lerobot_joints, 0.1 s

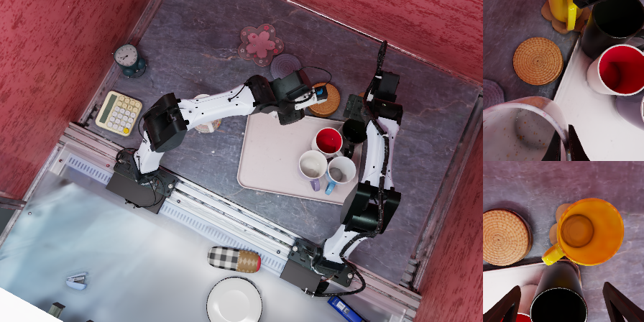R joints 11 113 97 -54 1 2, 447 -219 139, 33 4 -94, 16 -99 2, 88. L joints -42 114 95 -40 6 8, 362 -42 148, 32 -42 -85, -79 -61 1, 10. Camera -53 -59 1299, 17 9 -98, 44 -90 0
{"right_j1.pos": 11.1, "right_j2.pos": 112.7, "right_j3.pos": 96.7, "right_j4.pos": -54.2, "right_j5.pos": 1.2, "right_j6.pos": 1.5, "right_grip.pos": 92, "left_j1.pos": -41.9, "left_j2.pos": 113.7, "left_j3.pos": 95.2, "left_j4.pos": -40.2, "left_j5.pos": 5.7, "left_j6.pos": 8.4, "left_grip.pos": 10}

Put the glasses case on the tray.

{"right_j1.pos": 12.3, "right_j2.pos": 93.4, "right_j3.pos": 77.3, "right_j4.pos": -49.6, "right_j5.pos": -3.6, "right_j6.pos": -7.7, "right_grip.pos": 93, "left_j1.pos": -36.1, "left_j2.pos": 122.5, "left_j3.pos": 108.7, "left_j4.pos": -47.9, "left_j5.pos": 4.1, "left_j6.pos": 6.4, "left_grip.pos": 2}
